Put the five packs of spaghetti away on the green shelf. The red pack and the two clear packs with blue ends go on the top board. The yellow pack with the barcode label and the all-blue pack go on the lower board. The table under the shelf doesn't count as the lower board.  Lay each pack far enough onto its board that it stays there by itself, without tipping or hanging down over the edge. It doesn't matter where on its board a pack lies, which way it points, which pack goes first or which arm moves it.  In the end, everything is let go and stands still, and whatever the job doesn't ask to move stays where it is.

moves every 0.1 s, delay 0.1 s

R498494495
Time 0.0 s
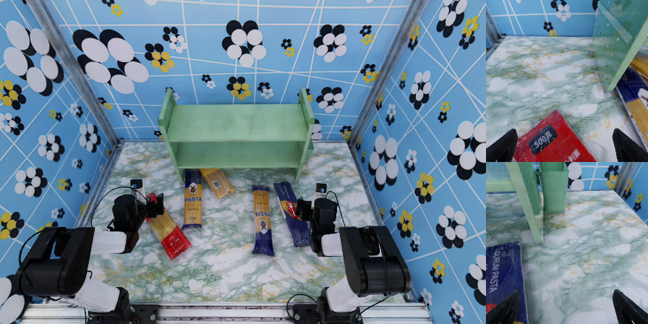C550 R570708376514546588599497486093 L415705379500543590600498501093

R495487491
R490481478498496501500
R483478469495493502500
R477489455488487502500
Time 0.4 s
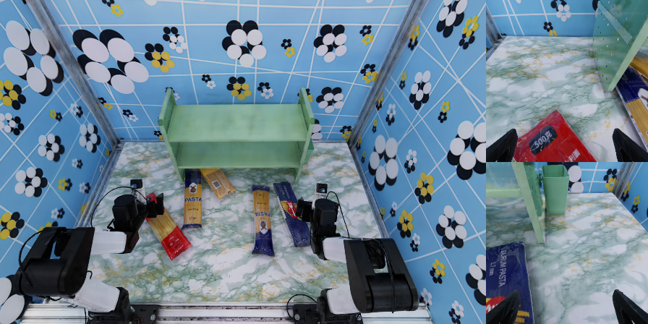C550 R570703373513545588599497487093 L415705379500543590600498501093

R471504445482482502500
R470520440476479501500
R469529439473478500500
R471534446474480500500
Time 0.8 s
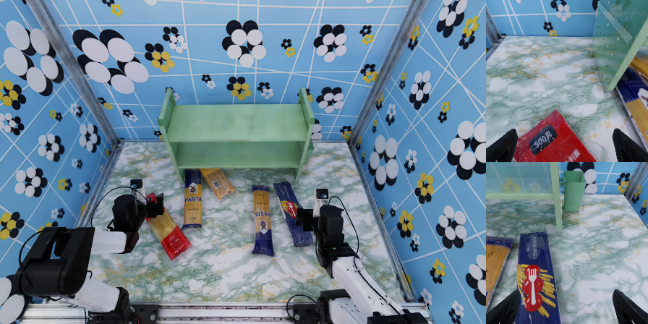C550 R563696360501551586600497500093 L415705379500543590600498501093

R474533453477482500500
R481531470483487500500
R486528484488491500500
R490520492493494500500
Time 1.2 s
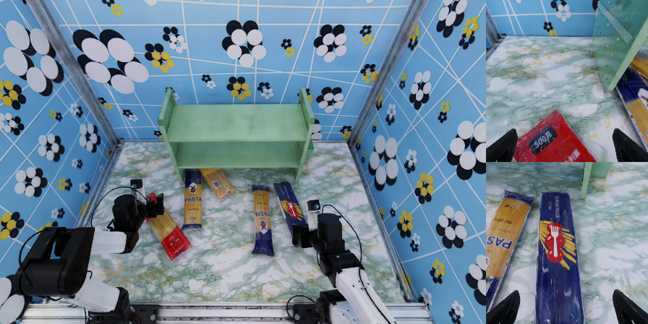C550 R557705348490566574599498515093 L415705379500543590600498501093

R492512496496495501500
R493502500500496501500
R494497502502497502500
R494497502502497502500
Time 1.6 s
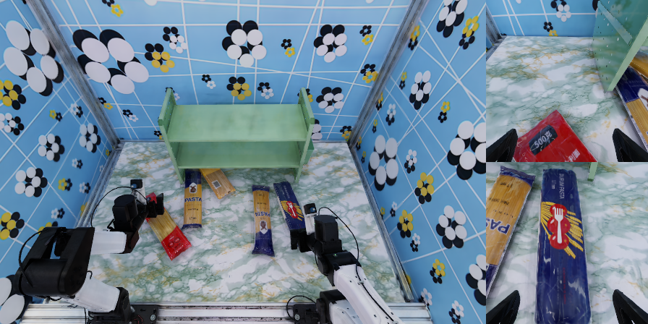C550 R557709346489571570598498517093 L415705379500543590600498501093

R494497502502497502500
R494497502502497502500
R495497502502497502500
R495497501502497502500
R496498501
R496498501
R497498501
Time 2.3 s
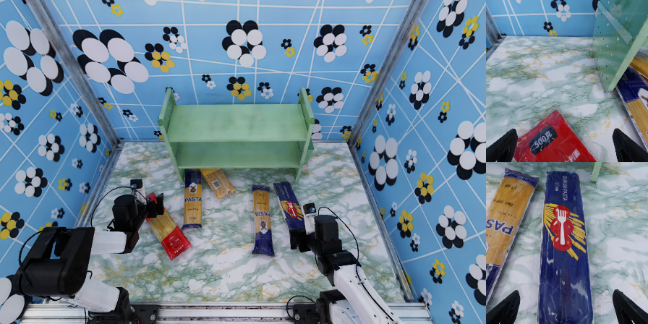C550 R556709347487570570598499519093 L415705379500543590600498501093

R497498501
R498498501
R498498501
R498498501
R497498501
R497498501
R498499501
R498499500
hold
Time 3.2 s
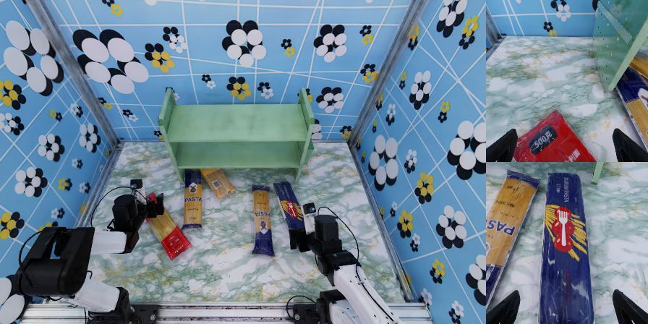C550 R556708347487570570598499519093 L415705379500543590600498501093

R498499500
R499498501
R499498501
R499498501
R500499500498498499500
R502500499495497499500
R501513504494497499500
R500523509495498499500
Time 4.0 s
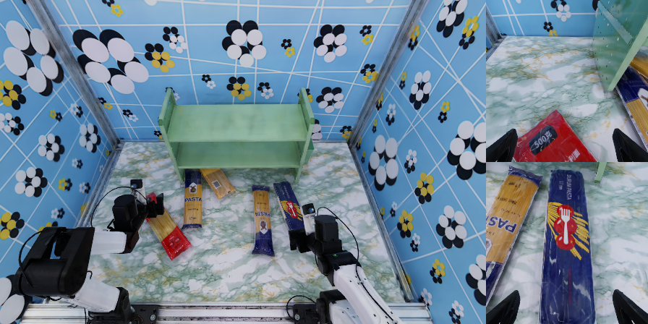C550 R555710346486571569598499521093 L415705379500543590600498501093

R498528513
R498527515
R498521515505499501500
R497514517507499501500
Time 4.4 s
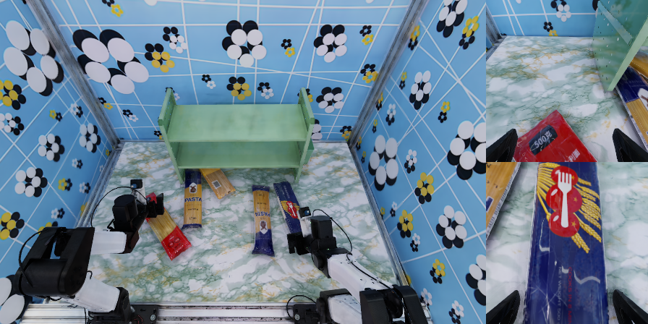C550 R556722347486578561597500522093 L415705379500543590600498501093

R497506516507499501500
R500500500500500500500
R500500500500500500500
R501497493
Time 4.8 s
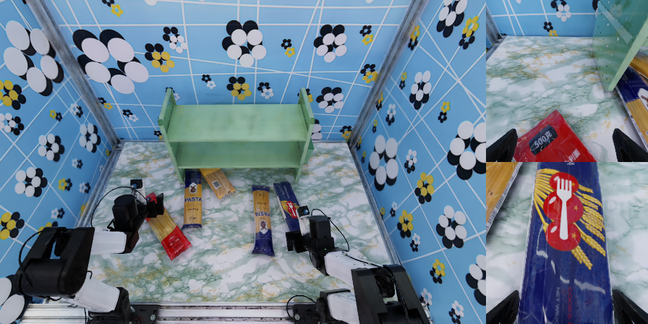C550 R555722350485575564597500523093 L415705379500543590600498501093

R501502494
R502507493495500499500
R502506494496500499500
R502505495496500499500
